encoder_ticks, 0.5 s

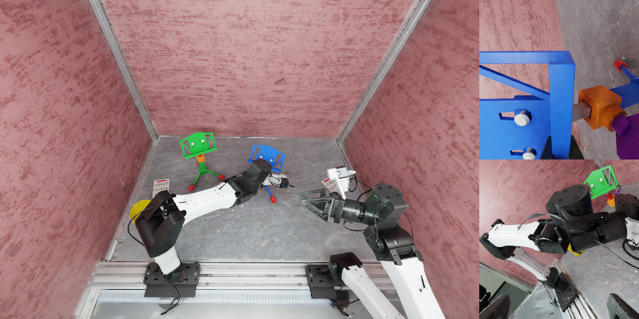R joints 10 32 46 -23 -62 38, 145 -130 362, 32 94 -9, 64 -29 -72, 85. L joints -52 97 69 1 -25 77, 366 -40 228, 83 -36 -42, -38 17 -91, 10. Camera -120 75 863, 63 -2 -78, 0 -100 3
2158,2411,2566,1788,1346,2481,85,1457,3154,2833,2054,1758,2929,10

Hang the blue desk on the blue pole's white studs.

2158,2411,2566,1788,1346,2481,86,1455,3147,2787,2090,1759,2929,0
